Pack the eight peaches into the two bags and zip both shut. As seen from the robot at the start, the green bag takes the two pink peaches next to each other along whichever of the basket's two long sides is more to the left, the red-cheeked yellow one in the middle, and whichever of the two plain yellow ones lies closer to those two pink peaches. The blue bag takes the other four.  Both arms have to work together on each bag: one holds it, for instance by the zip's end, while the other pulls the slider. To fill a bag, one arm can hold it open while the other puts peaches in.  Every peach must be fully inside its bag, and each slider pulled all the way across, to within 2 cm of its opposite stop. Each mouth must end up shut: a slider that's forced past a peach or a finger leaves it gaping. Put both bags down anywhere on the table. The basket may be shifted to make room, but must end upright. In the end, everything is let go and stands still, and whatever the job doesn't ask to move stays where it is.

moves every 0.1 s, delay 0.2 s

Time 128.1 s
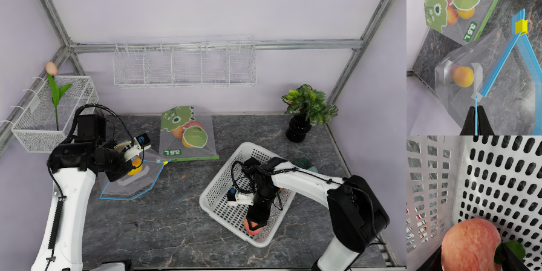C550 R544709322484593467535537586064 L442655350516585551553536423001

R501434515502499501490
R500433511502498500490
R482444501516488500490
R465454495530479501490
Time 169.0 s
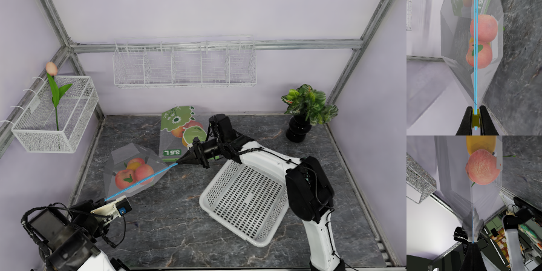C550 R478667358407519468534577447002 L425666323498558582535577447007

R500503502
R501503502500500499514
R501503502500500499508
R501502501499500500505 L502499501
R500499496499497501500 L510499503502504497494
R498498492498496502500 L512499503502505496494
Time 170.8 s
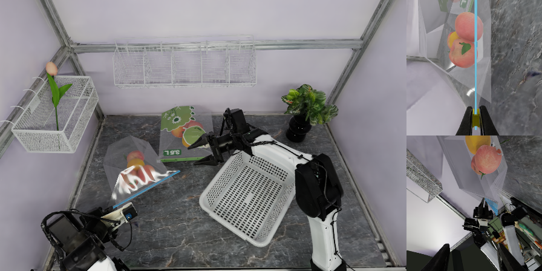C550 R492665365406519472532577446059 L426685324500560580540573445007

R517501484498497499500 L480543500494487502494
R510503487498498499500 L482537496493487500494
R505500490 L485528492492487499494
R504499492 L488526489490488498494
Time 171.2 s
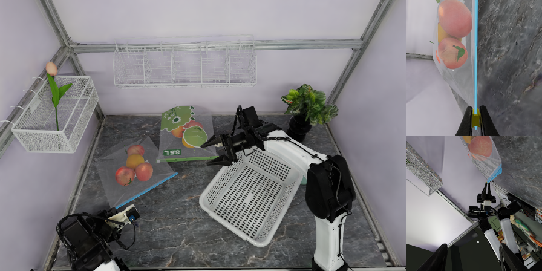C550 R501663363406520471533578446063 L424696329497556582539577449007

R504496493 L490524488490489498534
R504496493 L491524487490490498534
R503496494 L492521488491492498524
R502498496 L493513492494494500500
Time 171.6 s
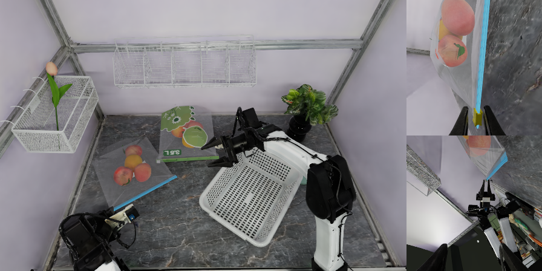C550 R502664362407520470534577446063 L422699328493558581542576450027

L494508495496496501500
R500502500 L495505497497497501500
R500502500 L497502499
hold
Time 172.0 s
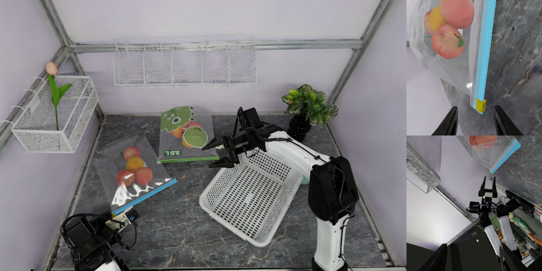C550 R502663360407519470534577446063 L421703326490563577546572448040

L500495498
L501489495
L503476487
L505461483503503501500
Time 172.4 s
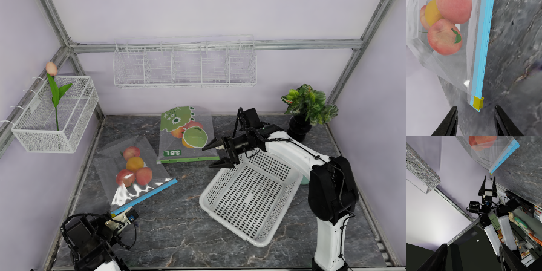C550 R502663360407520469534577446063 L420704325488565575547570447040

L507444485503505501512
L513438489502508500512
L517443494501509498515
L517451496501508497509
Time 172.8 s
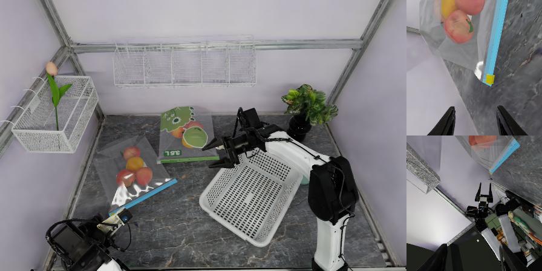C550 R502663360407520469534577446063 L417692320482564575548572450048

L516466498501507497508
L513476499501506497500
L511486500501505498500
L508491501501504499500
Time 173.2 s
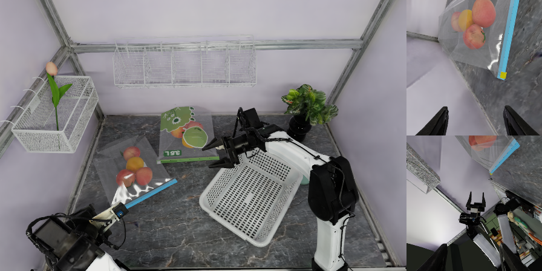C550 R502663360407520470534577446063 L419677318485564575547572448062

L507492502502504500500
L506492502503504500500
L505491502503503501500
L505491503503504501500
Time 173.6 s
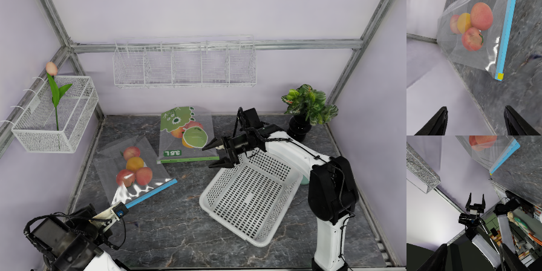C550 R502663360407520470534577446063 L420676318487565575548570447063

L504491503503503501500
L503494502502503501500
L502497501
hold
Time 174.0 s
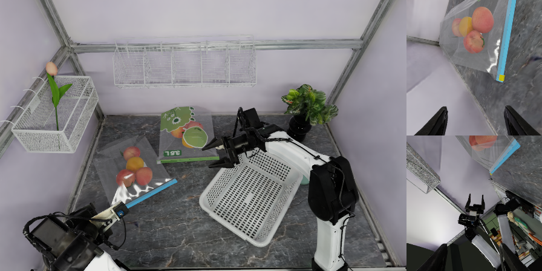C550 R502663360407519470534577446063 L421675318488564576546571447063

hold
hold
hold
hold
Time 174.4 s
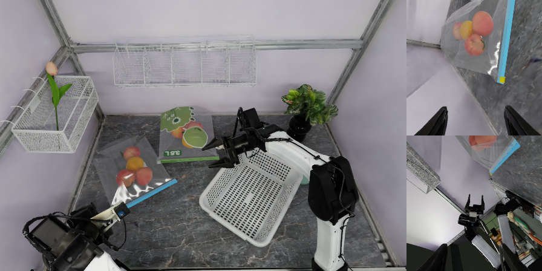C550 R502663360407519470534577446063 L422674318490563577545572447063

hold
hold
hold
hold
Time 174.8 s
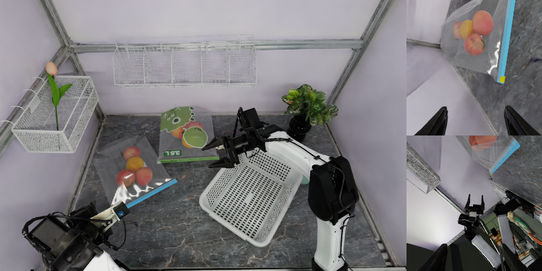C550 R502663360407519470534577446063 L422674318489563577545572447063

hold
hold
hold
hold
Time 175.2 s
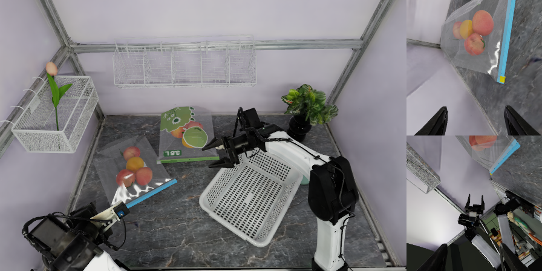C550 R502663360407519470534577446063 L422674318489563577545572447063

hold
hold
hold
hold
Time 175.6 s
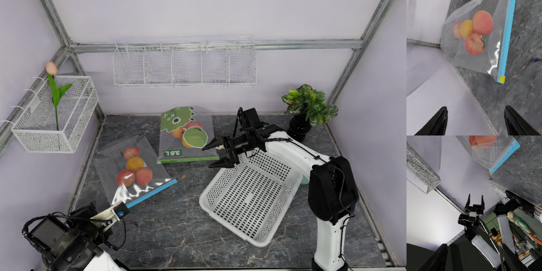C550 R502663360407519470534577446063 L422674318489563577545572447063

hold
hold
hold
hold
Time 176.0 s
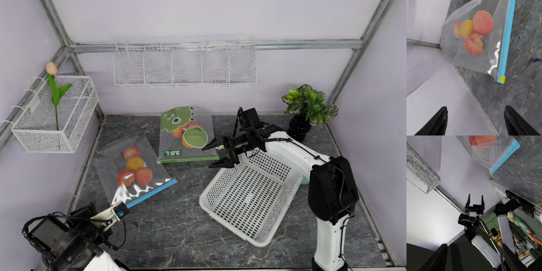C550 R502663360407519470534577446063 L422674318489563577545572447063

done
